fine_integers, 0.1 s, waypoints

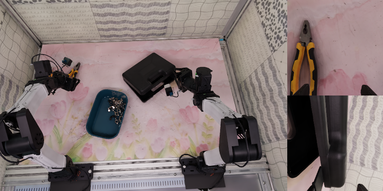R 427 -208 130, 75 48 -45, 39 24 89, 50. L 445 317 87, 55 -27 -79, -45 -89 -1, 64. Camera -8 -29 924, 38 -2 -92, -5 -100 0
42694,-20794,12977,11245,20282,12513,4981,44461,31713,8738,27725,-6702,9467,6375

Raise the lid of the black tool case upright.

43512,-19550,16236,11089,20223,12758,4899,45253,34053,8184,27347,-6901,9883,7020
